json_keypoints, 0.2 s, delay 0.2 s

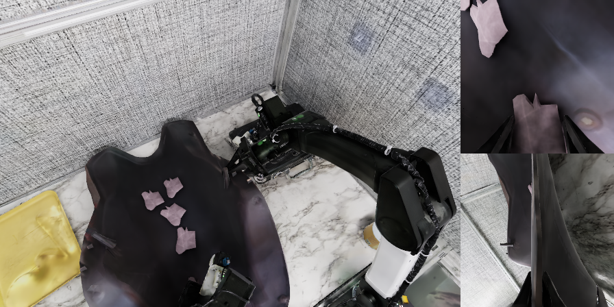R 414 -148 179, 16 87 -47, -47 -35 -81, 11. L 224 52 62, 49 8 -87, -67 -61 -43, 52. Camera 152 -2 752, 46 -27 -85, -51 -86 -1
{"right": {"points": [394.8, -252.1, 235.7, 421.3, -142.6, 191.6, 406.9, -153.5, 166.6]}, "left": {"points": [165.1, 42.4, 166.1, 200.3, 29.8, 46.6, 247.9, 73.4, 77.4]}}

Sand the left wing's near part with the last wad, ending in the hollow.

{"right": {"points": [394.9, -251.8, 235.8, 419.2, -144.0, 187.9, 409.3, -151.5, 170.7]}, "left": {"points": [159.7, 42.1, 166.1, 208.0, 41.1, 55.2, 228.6, 60.3, 68.3]}}
